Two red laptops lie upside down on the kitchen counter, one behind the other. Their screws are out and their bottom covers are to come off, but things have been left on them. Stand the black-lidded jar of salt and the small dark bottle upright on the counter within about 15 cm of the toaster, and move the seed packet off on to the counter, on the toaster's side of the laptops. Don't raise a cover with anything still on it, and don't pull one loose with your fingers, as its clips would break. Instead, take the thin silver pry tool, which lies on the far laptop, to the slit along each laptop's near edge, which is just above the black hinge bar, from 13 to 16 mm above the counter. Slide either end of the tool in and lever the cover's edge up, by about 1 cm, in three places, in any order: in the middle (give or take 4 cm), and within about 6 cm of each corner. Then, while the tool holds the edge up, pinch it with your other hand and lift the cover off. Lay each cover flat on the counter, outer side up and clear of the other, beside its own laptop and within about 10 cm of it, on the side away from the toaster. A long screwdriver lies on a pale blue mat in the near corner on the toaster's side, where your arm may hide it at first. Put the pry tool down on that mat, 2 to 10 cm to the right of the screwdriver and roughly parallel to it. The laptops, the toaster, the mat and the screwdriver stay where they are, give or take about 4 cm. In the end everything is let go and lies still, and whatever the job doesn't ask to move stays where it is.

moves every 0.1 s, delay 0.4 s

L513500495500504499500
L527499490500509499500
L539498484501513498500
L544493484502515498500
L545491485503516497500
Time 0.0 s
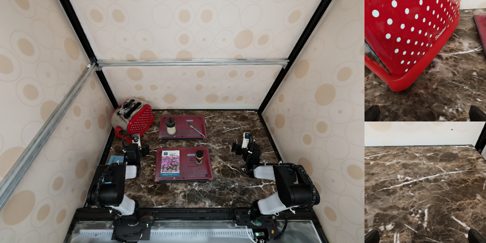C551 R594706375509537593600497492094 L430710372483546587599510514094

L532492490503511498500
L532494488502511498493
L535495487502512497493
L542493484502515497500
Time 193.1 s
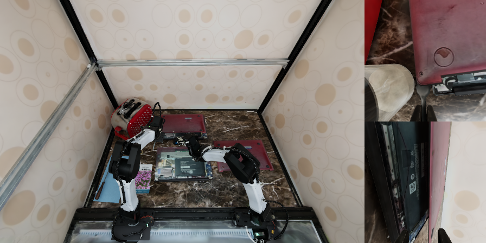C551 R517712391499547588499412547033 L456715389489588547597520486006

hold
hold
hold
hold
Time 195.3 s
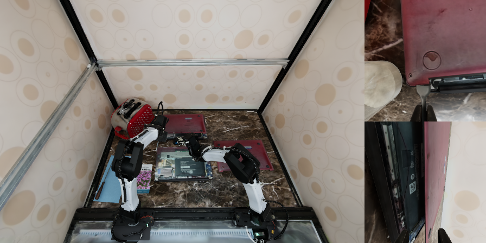C551 R517712391499547588499412547033 L461715388489590543598516490006

L502515496496499499495
L501515496496499499495
L502515496496499499495
L501513496496500500495
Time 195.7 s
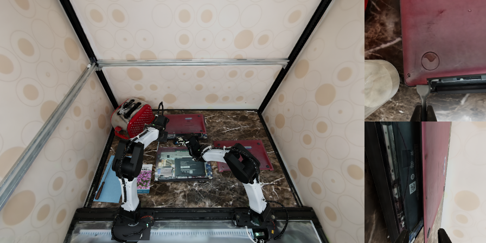C551 R517712391499547588499412547033 L461716388489590543599515492005

L501508497
L501503498
hold
hold
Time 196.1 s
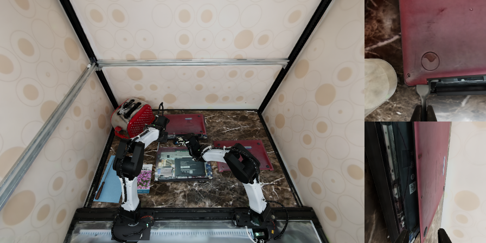C551 R517712391499547588499412547033 L462718388489591541599515493005

hold
L500498499
L500496499
L500494500
L500492500
L499489502
L499486503
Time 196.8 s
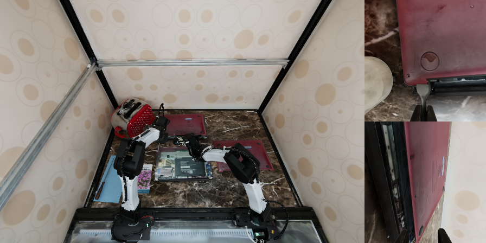C551 R517712391499547588499412547033 L462719387490591539599514492005

L499483504
L499483504
L499482504
L499481505
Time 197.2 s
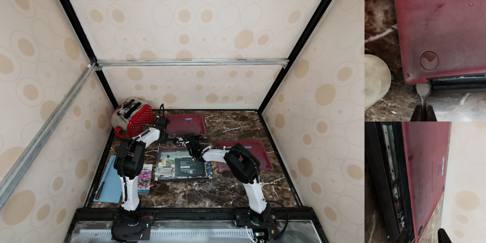C551 R517712391499547588499412547033 L462719386490592538599514492005

L499482504
L499484504
L499486504
L499487504
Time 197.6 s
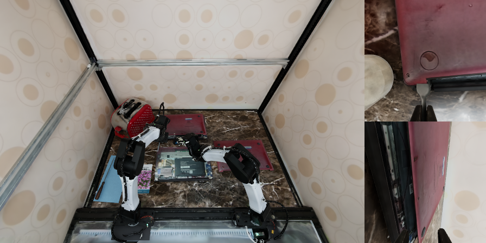C551 R517712391499547588499412547033 L462718387490592537599515492005

L499487504
L499487504
L499489504503499499495
L499490503503499499495
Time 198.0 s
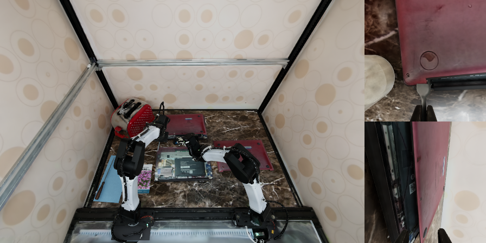C551 R517712391499547588499412547033 L462717387489592537599515492005

L499491503
L499493503
L499497502
hold
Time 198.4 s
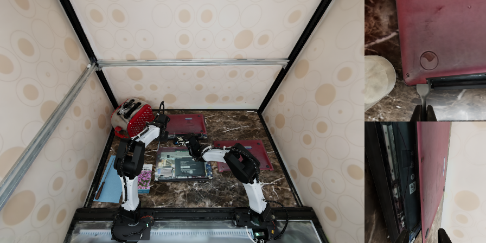C551 R517712391499547588499412547033 L462715387489592537599515492005

hold
hold
R500503507501498500500
R499506513500497500500
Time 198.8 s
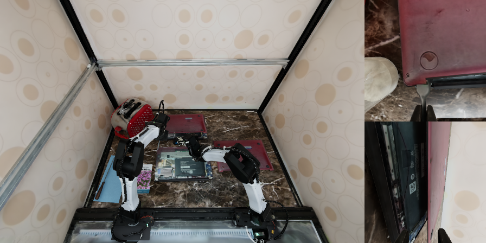C551 R517712391499547588499412547033 L462713387490592539599514492005

R499509519501496500500
R498510522501495500500
R501507518501497500500
R500503516
R498500515
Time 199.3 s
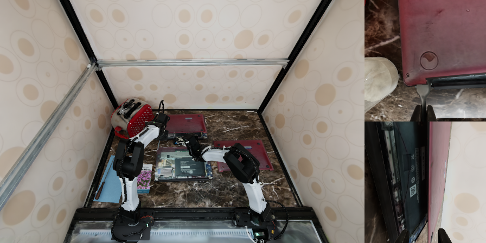C551 R516712391497548588499412548033 L462713387490592539599514493005

R498500515
R500502511
R503504511
R502503511
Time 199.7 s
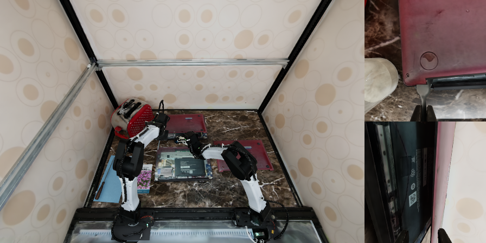C551 R516715397494548588497412548033 L463713388490591539599514493005

R501503513
R502503512
R503504509
R504505506 L499501499
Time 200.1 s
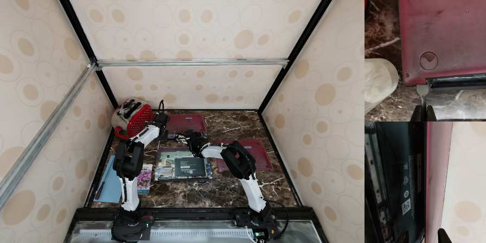C551 R515715399493547588498412547033 L463713388490591539599514493005

R504506504
R504506503
R504506503
R504505502
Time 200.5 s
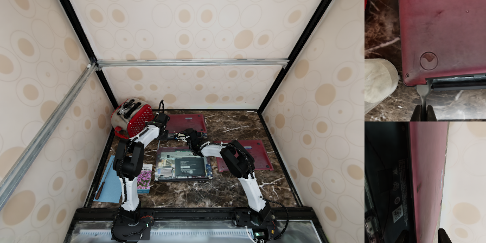C551 R514714402493546588499411546033 L463713388490591540599514493005

R503503501
hold
hold
hold
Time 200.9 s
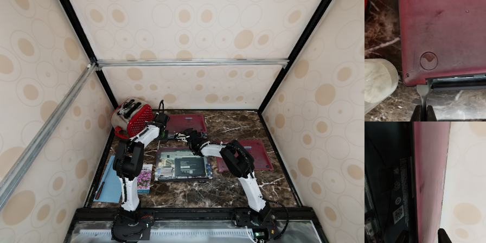C551 R515715402493547588498412547033 L463713388490591540599514493005

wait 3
R500502500500499500493
R499504500500499500493
R500506501500499500485
R500508501500500500489
R500506501500500500478
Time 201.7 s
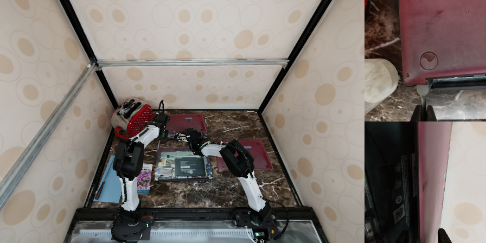C551 R515715403493547588497412547033 L463713388490591540599514493005

R500503501501500500483
R501503500500500499491
R503512496496500499493
R504514495495500498493
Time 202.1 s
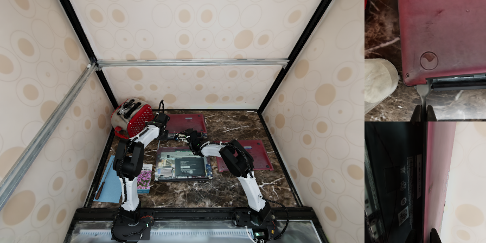C551 R515716403493547588497412547013 L463713388490591539599514493005

R504515495495500498493
R504514495495500498493
R504514495495500498493
R504514495495500498494
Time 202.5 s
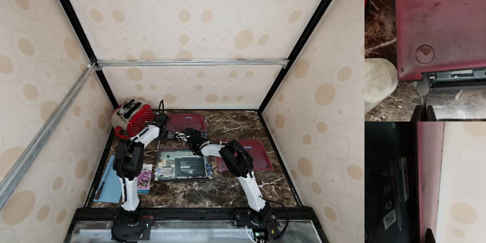C551 R514714404493543590498410543007 L463713388490591539599514493005

R504513495496500498494
R504502496498500499494
R505492497501500499494
R506482498503500499494 L499501495
R507472499505500499494 L499501490
R507462500507500499494 L498501485
R507454501509500499494 L498498485
R506458501508501499494 L499495492
R505455501509501499494 L501494495503500500495
R504455501510501499495 L501496495503500500495
R505454501510501499495 L501498493
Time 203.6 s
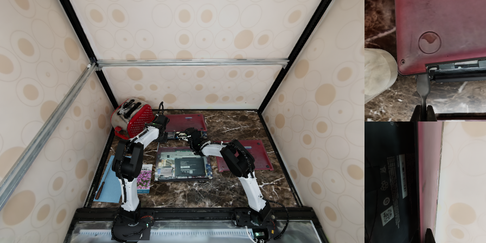C551 R515713404492543590498410543007 L462715385490592537599514492005

R504457501510501499496 L501498495
R505457501510501499496 L501497497
R506457500509502498497 L501496498503500500495
R506455500510502498497 L501497497
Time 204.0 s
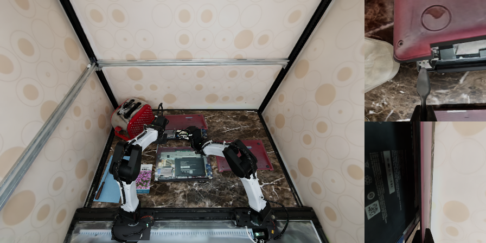C551 R516707405491541591498409541004 L461714381490592537599514492005

R506453500510502498497 L501497497
R507450501511502498497 L502497497
R507447501511502498497 L502497497
R507448501511502498497 L502497498
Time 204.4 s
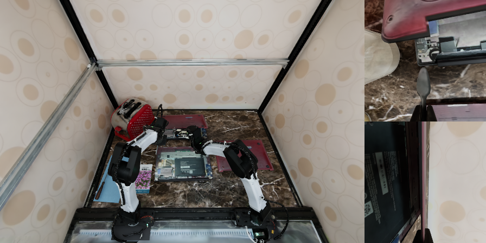C551 R516706405491539592499408539003 L460714379490592537599514492005

R507448501511502499497 L502497500
R507449501511502499497 L501498501
R507450501511502499497 L501498501
R507450501511502499497 L501498501
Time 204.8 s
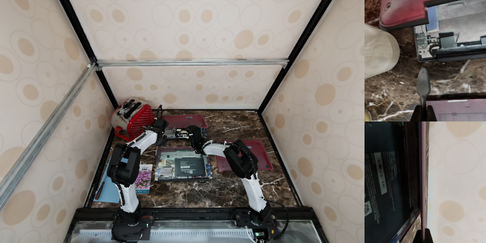C551 R516705405491539592498408539003 L460714378490592537599514491005

R507450502511502499497 L501498501
R507450502511502499497 L501497502
R507450502511503499497
R506450502511503499497
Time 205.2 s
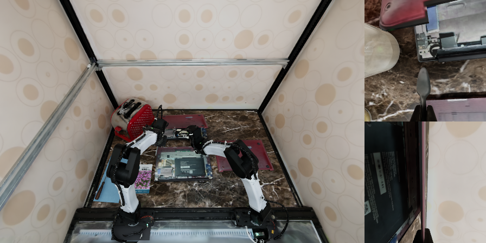C551 R516705405490539592498408539003 L460714377490592538599515491005

R507451502511503499497
R506450502511503499497
R506454502511503500497
R503462503510502502497
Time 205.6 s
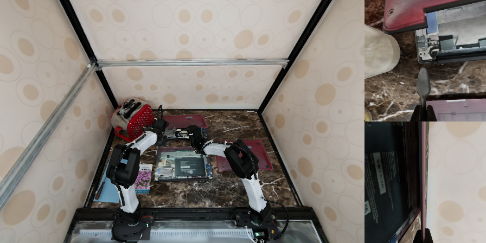C551 R516705405490539592498408539003 L461713378490591539599515492005

R499473504508501504498
R495480504507500506498
R494482504506500507498
R494483504506500508498
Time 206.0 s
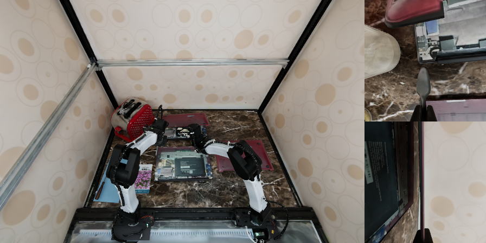C551 R518699404493537593493407536003 L461713378489591539599515492005

R495486504505500507498
R496489503504500506498
R497492502502499504498
R497495501
